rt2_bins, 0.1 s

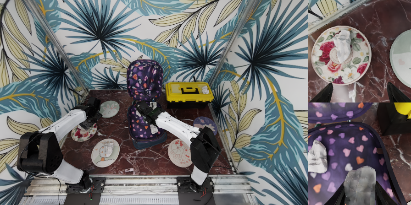R 368 -67 146, 61 -8 -79, -11 -99 2, 44. L 351 359 97, 25 45 -86, 86 -52 -2, 83. Camera -38 -61 799, 62 -2 -78, -1 -100 1

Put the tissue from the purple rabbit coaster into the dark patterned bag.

0 128 128 121 126 132 128 152 125 142 124 128 127 136 30
